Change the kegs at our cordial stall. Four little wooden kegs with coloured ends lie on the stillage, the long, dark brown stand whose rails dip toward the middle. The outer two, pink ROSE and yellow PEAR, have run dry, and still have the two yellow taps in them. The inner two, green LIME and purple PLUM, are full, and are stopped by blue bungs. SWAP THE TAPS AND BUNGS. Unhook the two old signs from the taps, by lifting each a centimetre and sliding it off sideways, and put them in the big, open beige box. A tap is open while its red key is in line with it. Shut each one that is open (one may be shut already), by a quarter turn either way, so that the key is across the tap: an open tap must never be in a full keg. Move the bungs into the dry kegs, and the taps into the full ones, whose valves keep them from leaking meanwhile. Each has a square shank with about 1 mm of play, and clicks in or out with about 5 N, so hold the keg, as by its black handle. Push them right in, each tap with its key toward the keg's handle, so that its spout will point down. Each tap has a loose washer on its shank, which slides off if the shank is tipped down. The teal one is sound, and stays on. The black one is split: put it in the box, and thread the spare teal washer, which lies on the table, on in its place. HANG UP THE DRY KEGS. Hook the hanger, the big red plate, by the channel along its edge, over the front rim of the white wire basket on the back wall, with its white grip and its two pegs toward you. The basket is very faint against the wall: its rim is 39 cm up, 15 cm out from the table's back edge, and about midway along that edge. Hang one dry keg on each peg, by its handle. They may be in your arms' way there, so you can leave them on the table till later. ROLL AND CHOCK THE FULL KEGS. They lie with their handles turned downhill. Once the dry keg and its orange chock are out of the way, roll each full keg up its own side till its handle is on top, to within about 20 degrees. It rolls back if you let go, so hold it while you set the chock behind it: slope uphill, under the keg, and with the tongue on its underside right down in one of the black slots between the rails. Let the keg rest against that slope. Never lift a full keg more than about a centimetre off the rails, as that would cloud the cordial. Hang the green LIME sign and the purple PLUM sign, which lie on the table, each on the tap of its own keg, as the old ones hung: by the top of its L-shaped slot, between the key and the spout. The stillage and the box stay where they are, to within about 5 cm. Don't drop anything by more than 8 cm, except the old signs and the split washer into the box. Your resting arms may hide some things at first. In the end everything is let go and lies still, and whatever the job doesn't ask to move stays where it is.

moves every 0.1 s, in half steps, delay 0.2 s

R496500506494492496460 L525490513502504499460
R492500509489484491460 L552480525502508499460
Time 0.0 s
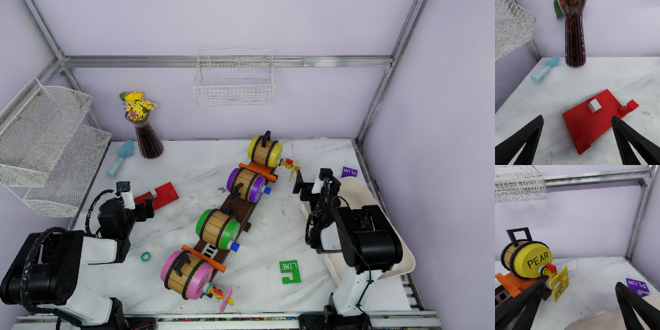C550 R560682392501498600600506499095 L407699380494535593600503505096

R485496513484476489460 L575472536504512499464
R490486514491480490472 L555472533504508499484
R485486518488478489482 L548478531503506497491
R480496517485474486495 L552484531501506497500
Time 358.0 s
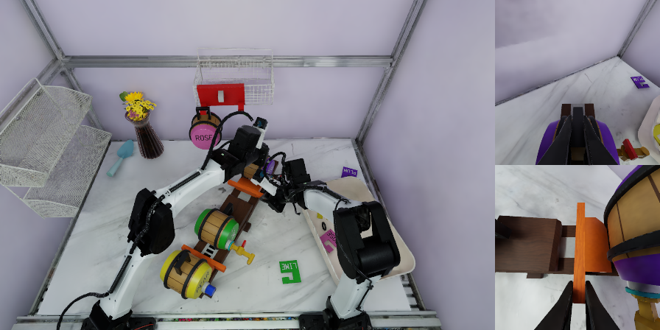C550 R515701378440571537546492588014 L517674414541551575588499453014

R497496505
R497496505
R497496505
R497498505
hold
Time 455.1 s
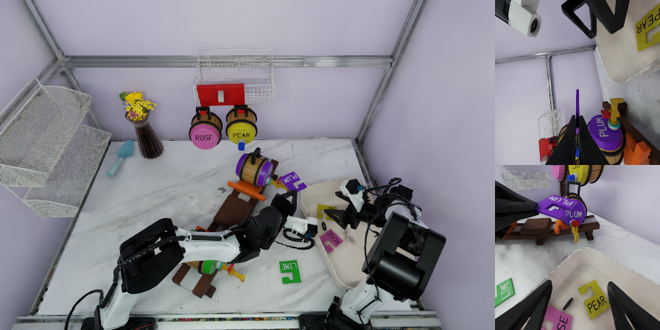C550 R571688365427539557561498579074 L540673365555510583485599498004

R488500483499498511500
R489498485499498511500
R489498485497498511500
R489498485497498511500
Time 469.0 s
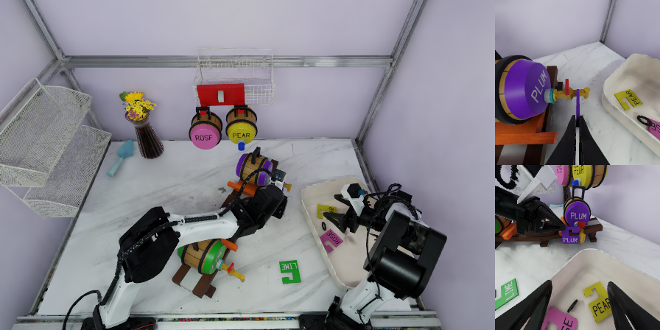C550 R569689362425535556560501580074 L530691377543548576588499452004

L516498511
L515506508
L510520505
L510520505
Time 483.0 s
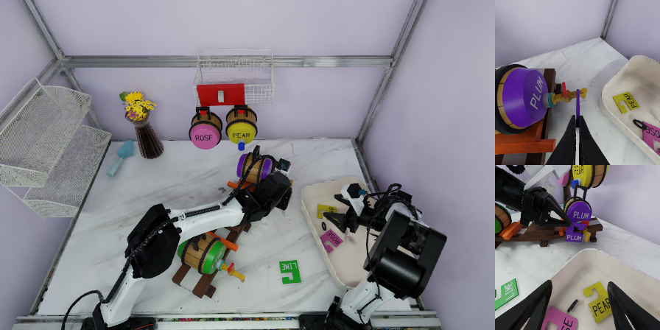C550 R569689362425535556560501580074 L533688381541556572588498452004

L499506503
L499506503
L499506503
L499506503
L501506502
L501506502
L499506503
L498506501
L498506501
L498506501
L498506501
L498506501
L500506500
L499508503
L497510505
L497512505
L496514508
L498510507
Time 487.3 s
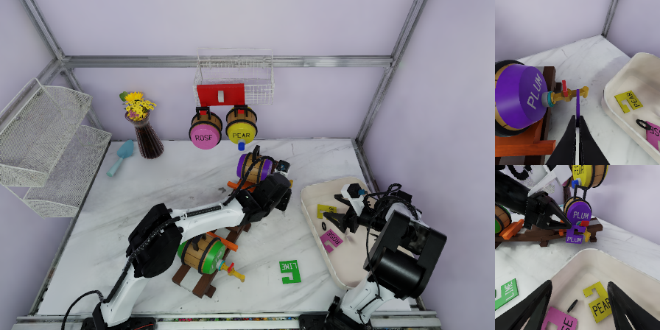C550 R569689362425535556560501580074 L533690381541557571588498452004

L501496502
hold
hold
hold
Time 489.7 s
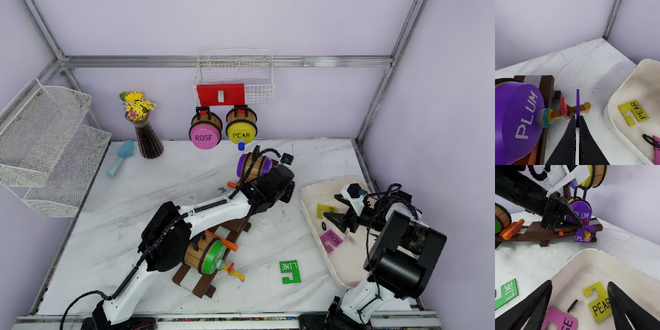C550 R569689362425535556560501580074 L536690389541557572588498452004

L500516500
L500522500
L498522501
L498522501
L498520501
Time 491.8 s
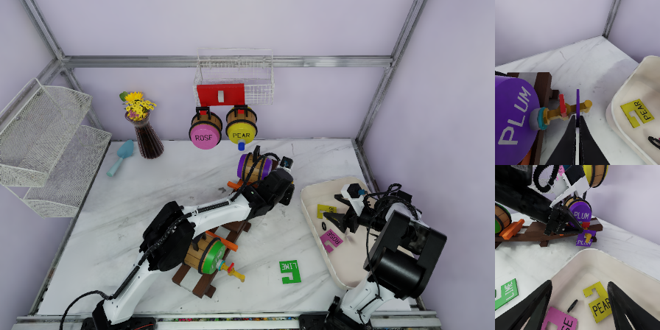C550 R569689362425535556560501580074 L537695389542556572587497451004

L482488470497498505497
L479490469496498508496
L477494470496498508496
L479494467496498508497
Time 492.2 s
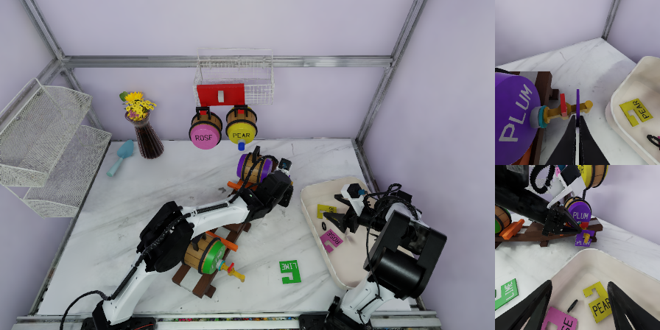C550 R569689362425535556560501580074 L536694388543554573587496451004

L482494470496498508497
L484494476494498508497
L486492482494498506496
L486492482494498506497
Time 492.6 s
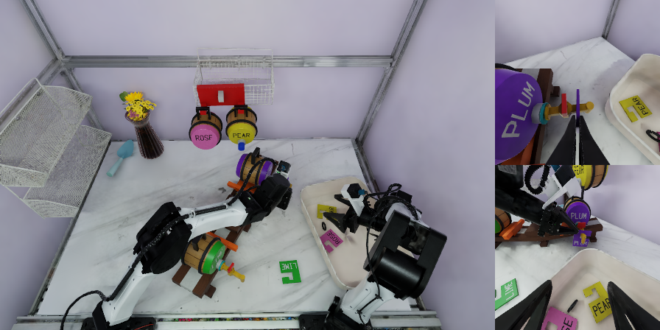C550 R569689362425535556560501580074 L535694386542554573587497452004

L486492482494500506497
L487492481494500506497
L488494483496500506497
L491494486496500506497
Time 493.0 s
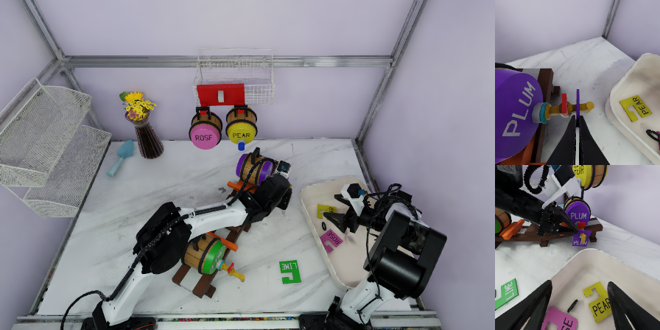C550 R569689362425535556560501580074 L534694385542555573588498452004

L496496489
L500496494
L501496497
L501496497
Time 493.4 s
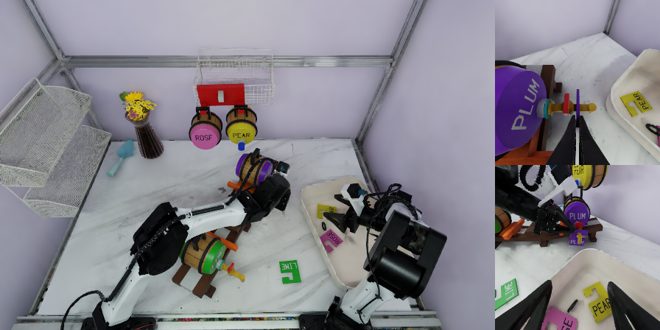C550 R569689362425535556560501580074 L533694384540557572588499452004

L501496497
L502498499
hold
L502498499
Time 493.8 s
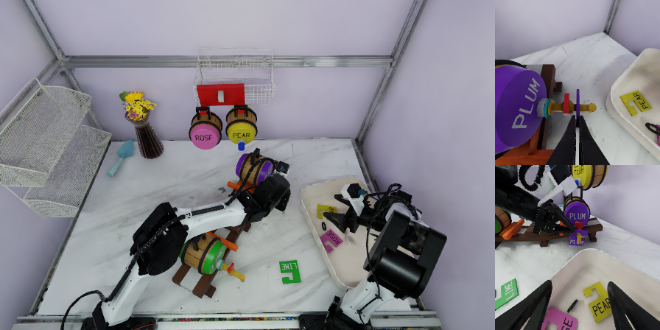C550 R569689362425535556560501580074 L533694384540557572588499452004

L502498499
L502496499
L503496501
L502496499
L502496499
L502498499
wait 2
L503496501
L508498499
L514498498
L514498498
L515498499
L513500502
L514500504
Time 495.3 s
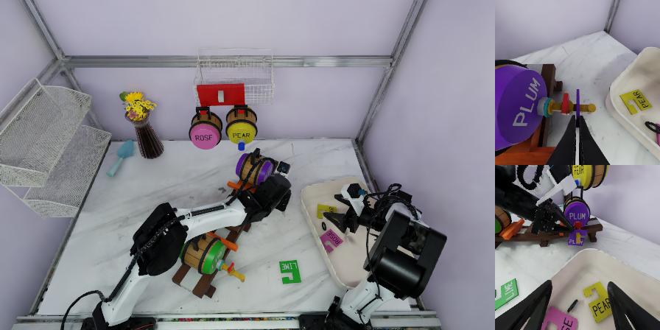C550 R569689362425535556560501580074 L532694383539558571588500452004

L514500504503500495496
L514500504503500495496
L514500504503500495497
L512502504
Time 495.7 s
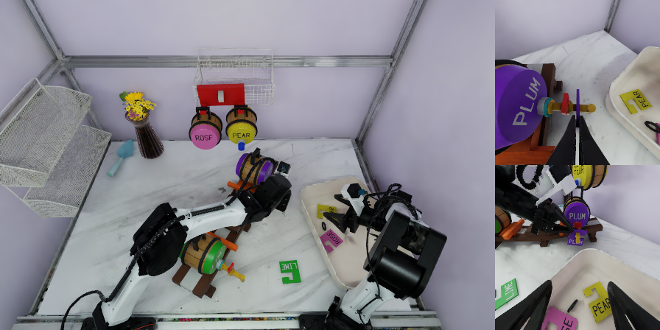C550 R569689362425535556560501580074 L533693383539558571588500452004

L506506506
L503508510
L501506508
L501500508
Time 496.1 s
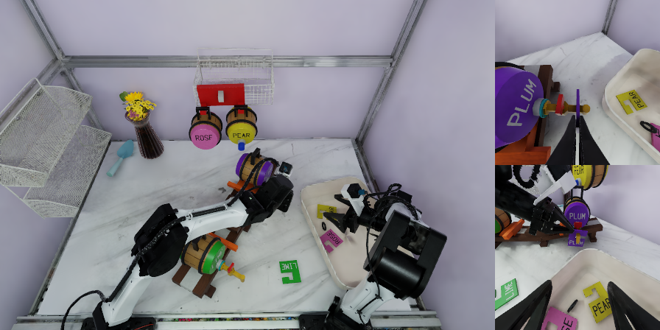C550 R569689362425535556560501580074 L534693382540558571588499452004

L498496507
L497498505
L497498505
hold
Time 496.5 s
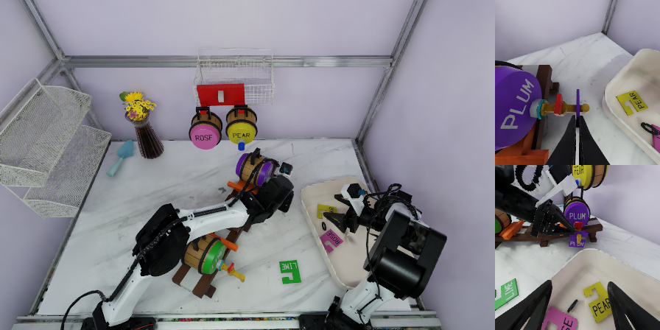C550 R569689362425535556560501580074 L535694382540557572588499452004

hold
L500500500500500500514
L500500500500500500511
L500500500500500500508
hold
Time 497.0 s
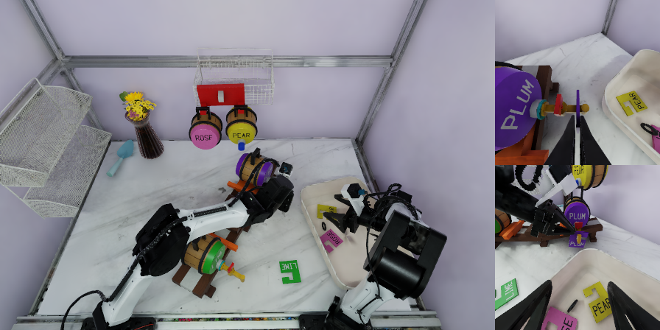C550 R569689362425535556560501580074 L535693383540557572588499452011

hold
hold
R487506487487508494500 L487486479
R474510473475516487500 L476472459
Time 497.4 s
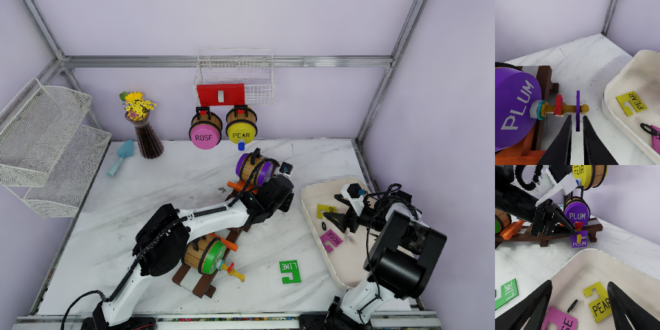C550 R569689362425535556560501580074 L535693383541557572588499452015

R467510463467522481500 L451460447500500500515
R470508468465526478500 L437432443501500497515
R484512478467526481500 L446416452504500494508
R489516480465526484500 L443414460506500492500
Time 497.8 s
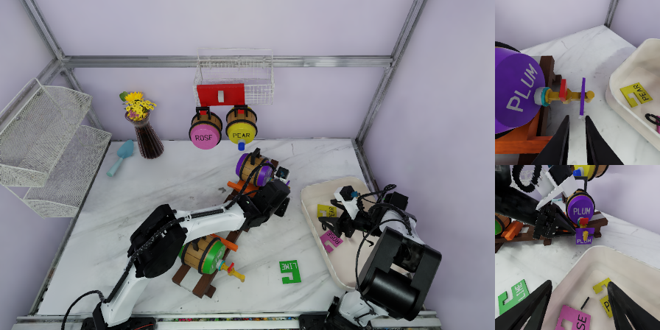C550 R564688357430544556564504577074 L530696378538560570588501452025

R489516480466526486500 L433434461504500494500
R486514475465526484500 L419454457
R484510470465528484500 L415452460
R486510469465528482500 L416446462
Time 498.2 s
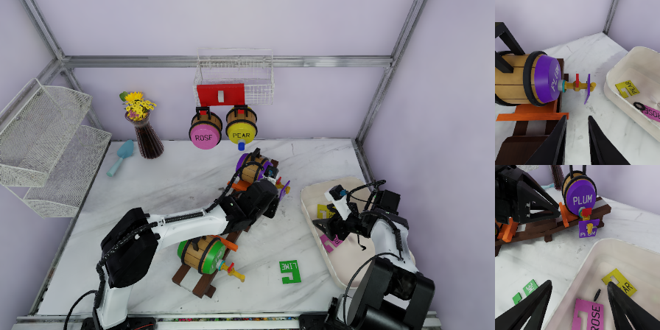C550 R560688353439557555571509570074 L521686372540558571588499452029

R487512466463530483500 L415442467501502497500
R487514466463530483500 L415446465
R489510468465532482500 L415456460
R491504471467532481500 L411468453497506505500
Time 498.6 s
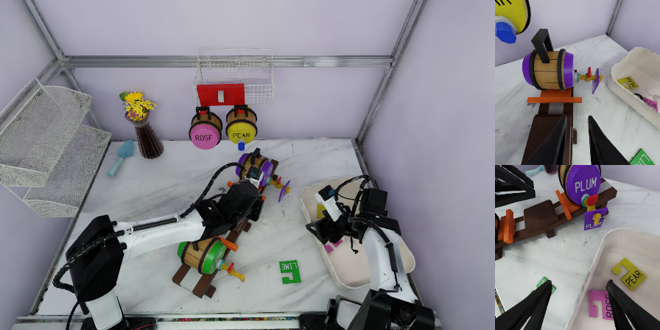C550 R555688348449570550577513562074 L509678367540556572588498453029

R494500477470532480500 L411474453496508508500
R496498480472532480500 L409476452496508508500
R495498478474532479500 L410476451496508508500
R495502478474532477500 L410480451496506508500
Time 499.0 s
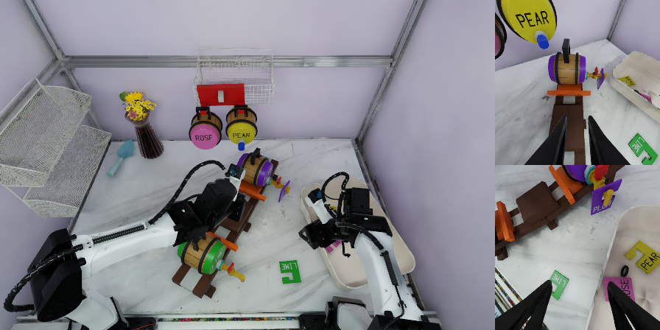C550 R550689342458581541584517552074 L496670363541555573588497453029

R495504478475534476500 L412482451494506508500
R496506480476534478500 L412486449494508508500
R496514480476534478500 L412488449493508511500
R494518483476534478500 L411492447493508511500
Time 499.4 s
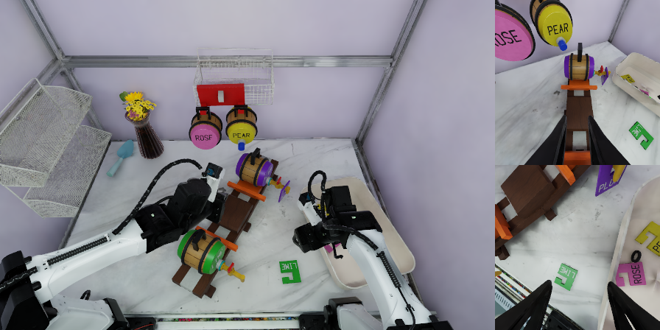C550 R545691335471591529590515541074 L482662358541554574588497453029

R492520484478532478500 L413494446493508511500
R491526484478532478500 L412498445491508511500
R489532485480532477500 L414500444491510511500
R487536485481532479500 L417500445489510512500
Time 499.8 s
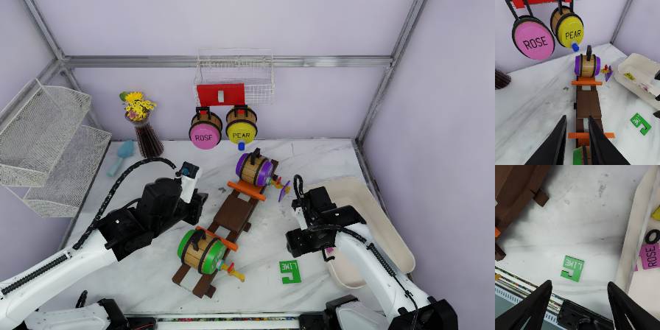C550 R542695330481597518594513531074 L470656353541553574589497454029

R485546486481532479500 L418502443489510510500
R486550488483530480500 L423502443489512510500
R488552489486528482500 L434498446492512507500
R491546492491522484500 L451496453494514506500
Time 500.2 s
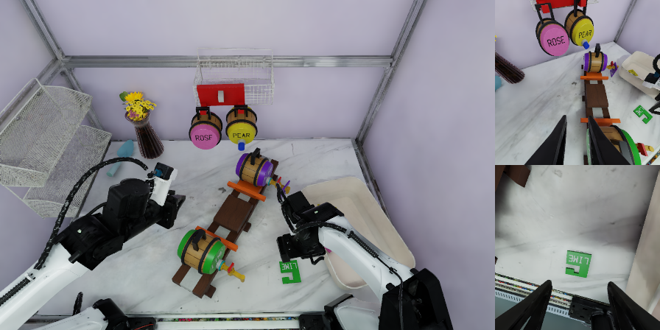C550 R538702325493600502598507518074 L454652348538555574589498455029

R498530501498518488500 L465494457494514506500
R502516508503512491500 L472494461495514504500
R506506513506508494500 L476496464495512504500
R506506511506504494500 L480496464497512503500
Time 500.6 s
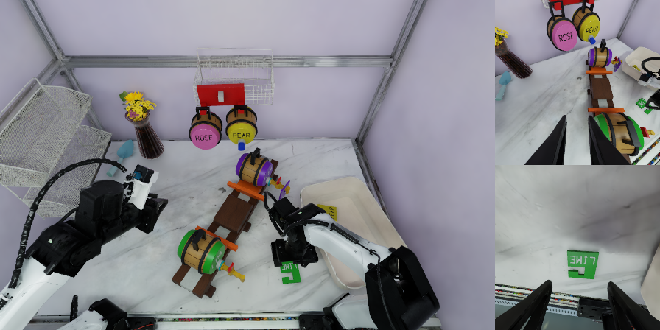C550 R536707323497600496599503510074 L446650345538557573589499454029

R506506511504502494500 L485496467496512501500
R508506510504502494500 L488496470498510501500
R507506508504500494500 L489496472498510501500
R504504505 L489496472498510501500
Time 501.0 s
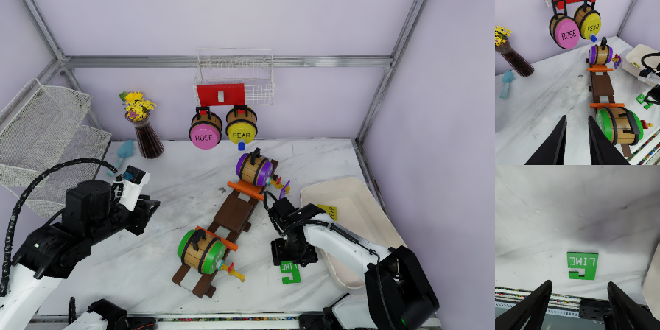C550 R536708323498600497600503508074 L442649343538558572589499454029

L489494474498510501500
L496496474500510500500
L501500477500510500500
L503502478500508500500
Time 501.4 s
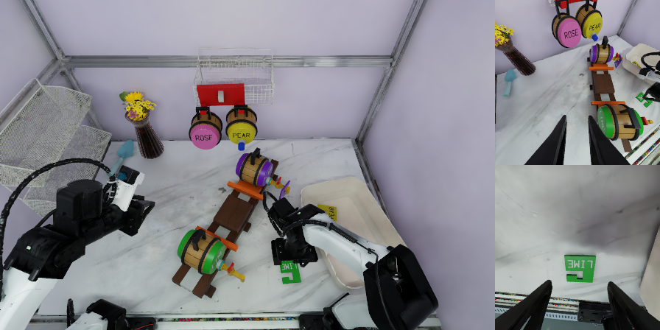C550 R536708324500600499600500508074 L440648342538558572588499453029

L502502480500506500500
L502502480500506500500
L503504482498506501500
L503504484498506501500
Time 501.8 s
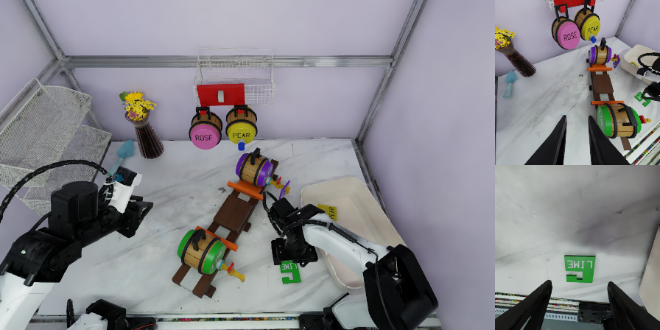C550 R536708324500600500600500508074 L439647341539557572588500452029

L503506491
L503504495
L501504497
hold
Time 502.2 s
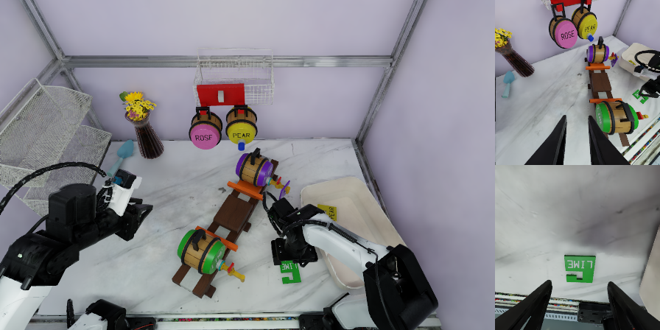C550 R536708324500600499600500508074 L440647339541557571587500450029

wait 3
R501518497
R501534496
R499534498
R495530504
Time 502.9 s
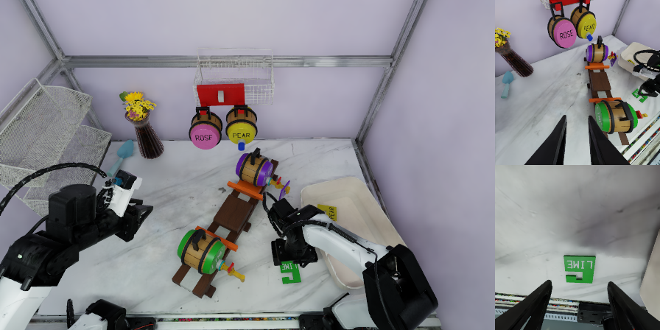C550 R537711323501600498600499508074 L440647338541557571586499450029

R491524511508500504500
R490524509508500504500
R492520509505500503500
R493516511
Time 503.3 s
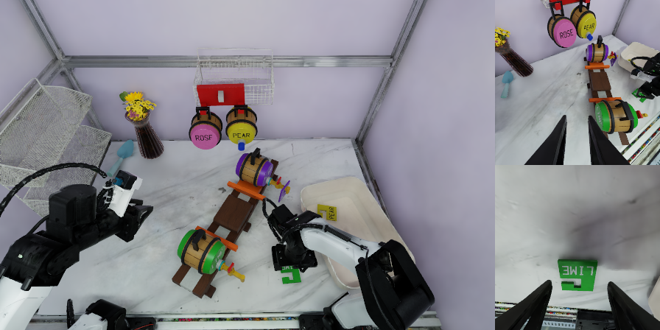C550 R537715322501600498600499509074 L440647338541557571586499450029

R496516512
R497516509
R497518509
R497514509
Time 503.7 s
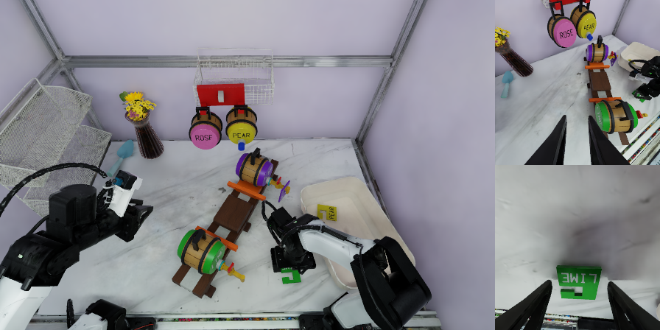C550 R537719322501600498600499509074 L440647338541557571586499450029

R497508509
R497502509
R498502507
R498502507
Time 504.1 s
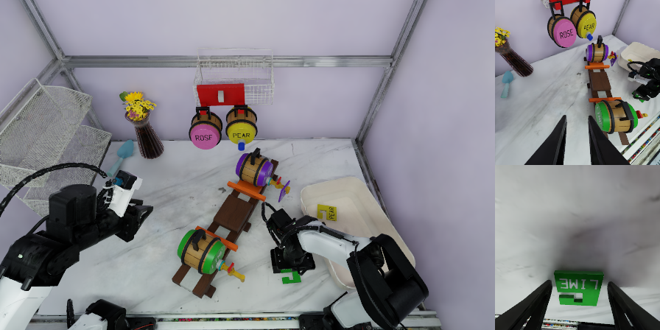C550 R537720322501600498600499509074 L440647338541557571586499450029

R498502507
R498502507
R498502507
R498502507
R498502507503500501460
R498502507503500501460
R499502504502500499460
R501500504502500499460
R501500504502500499460
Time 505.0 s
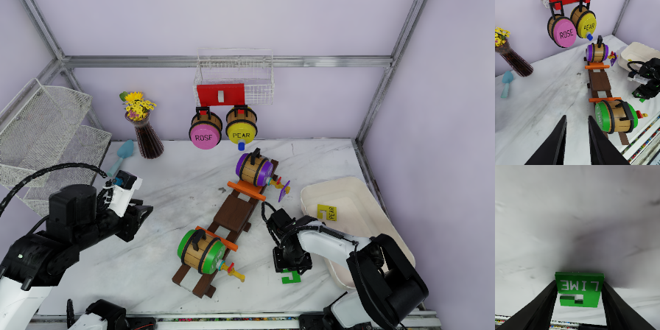C550 R536720323500600499600500509057 L440647338541557571586499450029

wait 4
R503476501 L525492498501496491500
R503452501 L549486496503492482500
R497428509500510506490 L570484494504488473500
R491410518498518513490 L570484500505478469500
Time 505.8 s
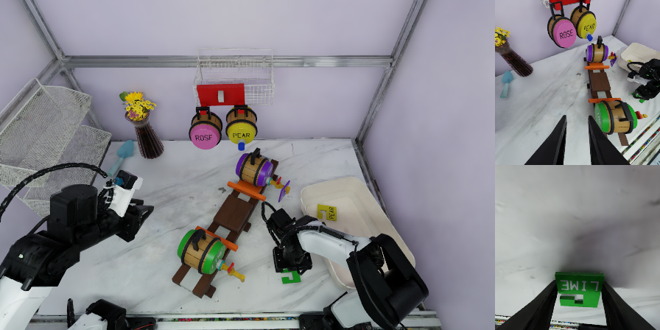C550 R537720323501600499600499509057 L442647338543557570586498449029

R485416520492530520490 L568486507505470465500
R485430513487538523490 L569488511506466460500
R487452500485530520490 L544490517506468468500
R484458497483528520490 L544494519506468468500
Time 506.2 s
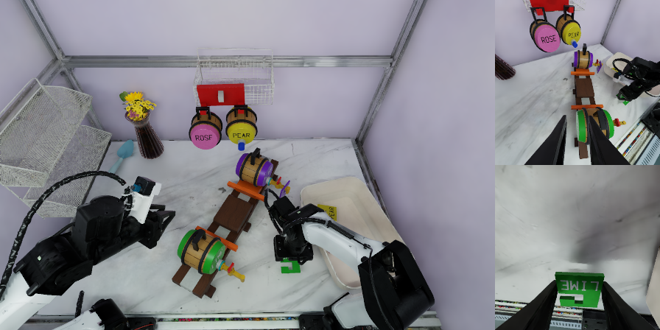C550 R536709328496600501600504501057 L456647334550550571585487449029

R482458502484528522490 L554494516508468466500
R480458509487530523490 L562498509508472466500
R478456511487530525490 L566504510507472464500
R478456509487532525490 L565504512508470460500
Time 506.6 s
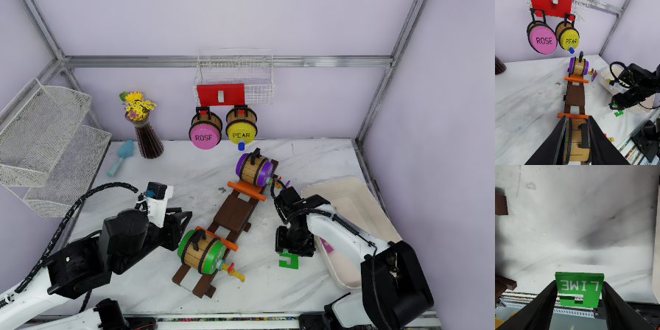C550 R535704330489599497598511486057 L467649334549543576587476457029

R478454511487532525490 L566502510508472460500
R477452512487532525490 L570502509509472457500
R477452514487532525490 L572502508508472455500
R477452512487532525490 L569500505508474455500
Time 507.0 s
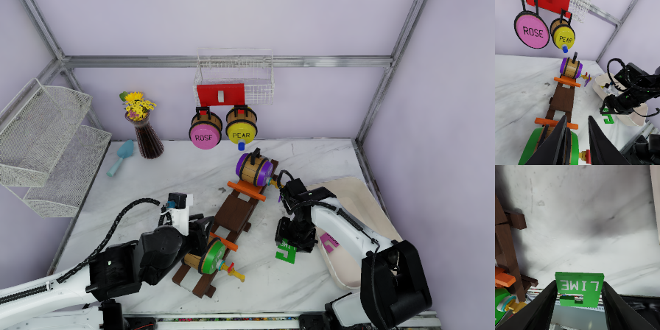C550 R533700333480598496594518471057 L480655334548536580587466464029

R477452514488532527490 L571500504508474455500
R475450514486532528490 L572502502508474455500
R475452514488532527490 L568504501509476457500
R474448517488532527490 L568502503509476457500
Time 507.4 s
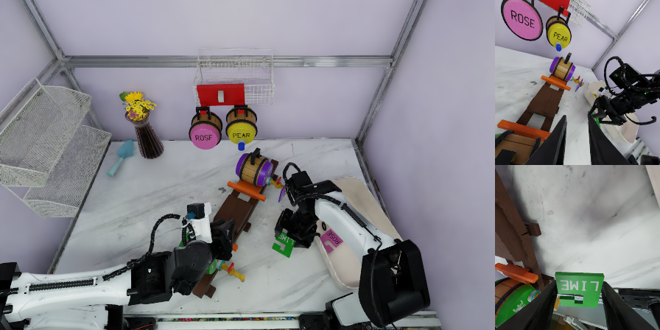C550 R532695336470595496586525456057 L493659333545526585583452471029

R476446516487534530490 L571496504508476455500
R476448516488532527490 L564488504507480458500
R475444519487536530490 L556478522505484465500
R473440519485538532490 L543472543505488471500
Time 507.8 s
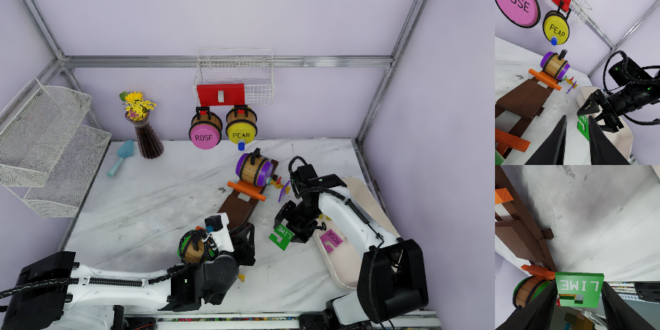C550 R530691339461592498575530442057 L505666333541517590577441476029

R473434526487544536490 L527474537504490480500
R471430528487546536490 L514484525503494489500
R469428529487546538490 L507490508
R469424533487546538490 L508492504
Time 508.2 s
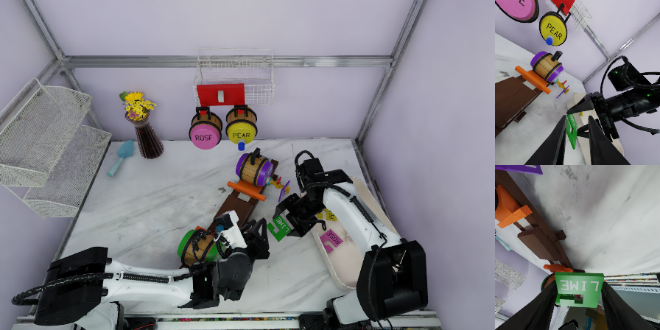C550 R528685343451587501559534426057 L511664337538510592570432479029

R471424535491544537490 L508496504
R473426532493540536490 L508498504
R475430527495534531490 L508498504
R481438519500524525490 L505500503
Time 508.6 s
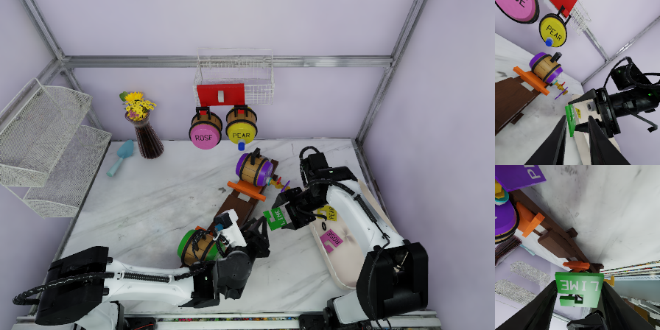C550 R525680347442581506537533413057 L512663337538509592569431478029

R482440516503520522490
R483442514503518522490 L501506502
R486442515503516522490 L500506500
R486442515503516522490 L500504500
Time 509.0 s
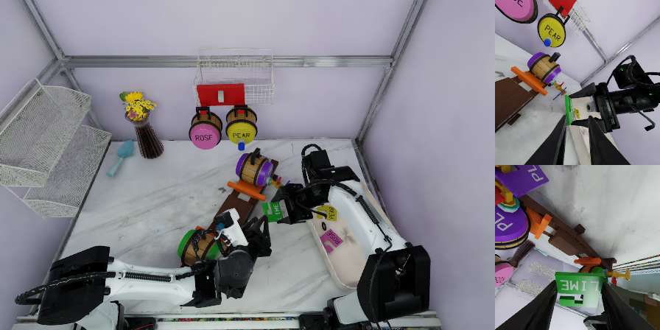C550 R524676350437577512521531407057 L513662338538508592568430478029

R486444515504516520490
R485442513506514519490
R487446511508510518490
R487452506508504516490
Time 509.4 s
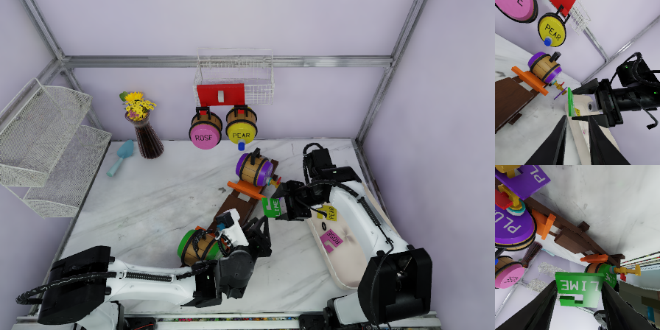C550 R523674352435575515511530405057 L513663338538509592569431479029

R489456504507500515490
R490460501508500512490
R492460501508500510490
R492460501508498510490
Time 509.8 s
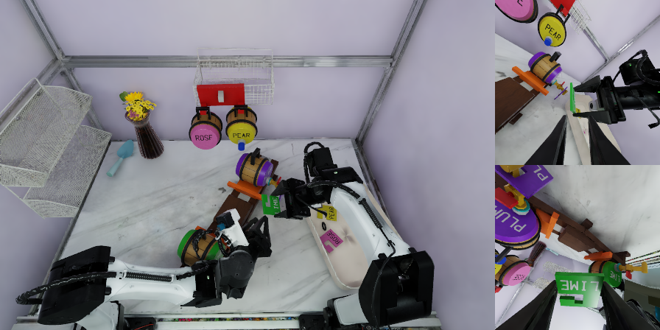C550 R523673352434573517508530405057 L513663338538509592569431479029

R492464502508498510490
R496476499506498506490
R497490497
hold
